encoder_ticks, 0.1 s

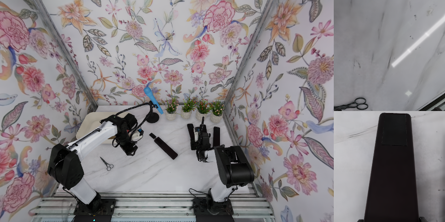R joints 4 95 29 28 -3 -1, 384 -264 38, 77 11 -62, 13 -99 -1, 47. L joints -28 97 82 -76 4 18, 260 156 141, -6 -4 -100, -71 -70 7, 82. Camera -112 -68 870, 68 0 -73, 0 -100 0
2098,3131,2377,2366,2018,2034,47,1731,3157,2978,1184,2093,2254,82

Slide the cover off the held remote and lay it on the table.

2125,2970,2441,2180,2017,2028,2,1731,3157,2978,1184,2093,2254,82
